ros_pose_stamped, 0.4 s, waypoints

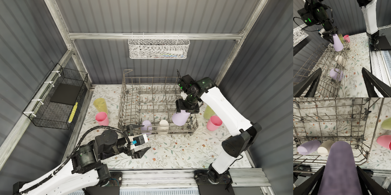R 290 -146 249, 11 9 -99, -2 -100 -9, 70. L 120 75 309, 43 -85 -31, -87 -28 -41, 94. Camera -118 68 884, 63 -1 -77, -2 -100 0
right_pose: {position: {x: 0.2897, y: -0.1465, z: 0.2490}, orientation: {x: -0.998, y: 0.011, z: -0.053, w: 0.044}}
right_gripper: {position: 0.0699}
left_pose: {position: {x: 0.1201, y: 0.0747, z: 0.3091}, orientation: {x: 0.577, y: -0.568, z: 0.555, w: 0.190}}
left_gripper: {position: 0.0936}

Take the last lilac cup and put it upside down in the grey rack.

right_pose: {position: {x: 0.2835, y: -0.1543, z: 0.2387}, orientation: {x: -0.999, y: 0.001, z: -0.029, w: 0.014}}
right_gripper: {position: 0.0293}
left_pose: {position: {x: 0.1201, y: 0.0747, z: 0.3119}, orientation: {x: 0.575, y: -0.568, z: 0.558, w: 0.191}}
left_gripper: {position: 0.0940}
